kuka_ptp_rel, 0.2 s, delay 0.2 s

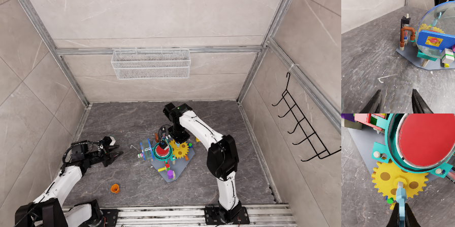R joints 33 117 107 -80 1 -95, 328 -91 137, 0 1 -100, 79 61 1, 8. L joints 12 66 29 -12 54 43, 283 220 136, 54 -73 -43, -80 -59 0, 39. Camera -104 -50 896, 64 0 -77, -2 -100 -1

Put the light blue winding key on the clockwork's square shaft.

R: PTP_REL {A1 -0.12, A2 -0.10, A3 -0.90, A4 0.77, A5 -0.01, A6 -0.12}
R: GRIP(0.0)
L: GRIP(39.8)
